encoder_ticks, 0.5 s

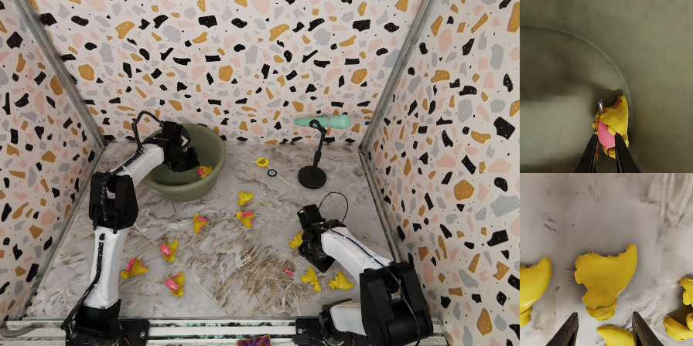R joints 15 74 36 -48 11 58, 198 -288 29, 14 -17 -98, -70 -72 2, 49. L joints -12 140 122 -42 15 -26, 570 142 68, 43 -35 -83, 7 -90 42, 15. Camera -161 -72 876, 65 -4 -76, -2 -100 3
2214,2887,2459,1507,2175,2708,49,1911,3640,3436,1571,2216,1756,15

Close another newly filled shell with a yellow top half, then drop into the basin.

2208,2904,2432,1565,2171,2697,50,1941,3466,3491,1313,2224,1850,23
